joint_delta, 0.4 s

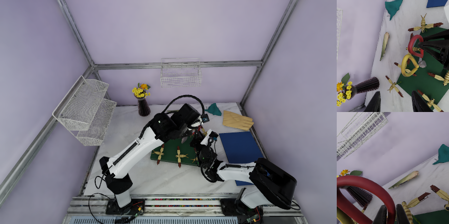R joints 49 86 29 59 46 35, 337 -99 200, 100 5 0, 4 -81 -58, 10. L joints -57 103 125 -73 -26 31, 297 -13 347, 68 -25 -69, -73 -30 -61, 40. Camera -103 47 884, 66 3 -75, 0 -100 -3

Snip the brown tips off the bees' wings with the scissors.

R519560514698535408490 L496515521475490509499
